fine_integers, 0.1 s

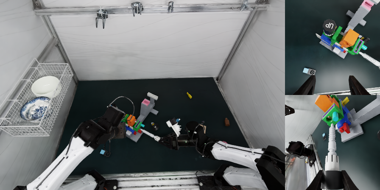R 186 -29 119, 18 91 -38, 58 -41 -70, 30. L 210 192 223, 53 -11 -84, -5 -99 10, 59. Camera -129 82 875, 64 -2 -77, -4 -100 -1
18640,-2894,11853,-19398,-5055,-5895,2956,20967,19248,22347,29131,-287,8318,5932

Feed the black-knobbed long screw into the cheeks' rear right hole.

18663,-2686,12627,-19143,-5095,-6139,1686,20955,19223,22352,29122,-280,8324,5900
